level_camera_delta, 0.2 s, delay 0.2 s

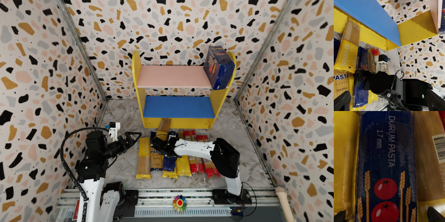R 36 834 378, 8 89 45, 99 0 -16, 94. L -144 595 331, 69 32 65, 50 -86 -10, 94. Camera 880, 1 76 65, 100 -1 0

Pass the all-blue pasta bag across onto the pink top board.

R507519506499499498460 L500500500500500500501
